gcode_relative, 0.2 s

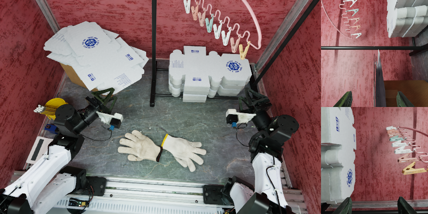R 324 -323 272, 93 37 0, -1 0 100, 54. L 303 181 252, 80 -60 0, 1 1 -100, 55. Camera -88 -23 853, 50 2 -86, 6 -100 1

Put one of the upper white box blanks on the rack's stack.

T1 G91 G1 X-0.1 Y-0.2 Z-1.3 A0.1 B0.2 C-0.1 S53.9
T2 G91 G1 X0.0 Y0.0 Z0.0 A0.0 B0.0 C0.0 S54.4
